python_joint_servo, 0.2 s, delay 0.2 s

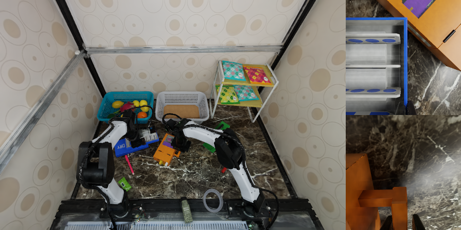R joints 47 131 106 -65 0 71, 300 14 27, -2 -1 -100, -41 -91 1, 22. L joints -3 95 66 -53 21 67, 318 228 89, 11 -36 -93, -95 -32 1, 3. Camera -122 65 875, 64 0 -77, 0 -100 0
right.servo_j([0.828, 2.291, 1.845, -1.130, 0.001, 1.231])
right.gripper.move(0.022)
left.servo_j([-0.052, 1.651, 1.146, -0.920, 0.360, 1.175])
left.gripper.move(0.003)

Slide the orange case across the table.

right.servo_j([0.831, 2.275, 1.822, -1.108, 0.014, 1.234])
right.gripper.move(0.000)
left.gripper.move(0.000)
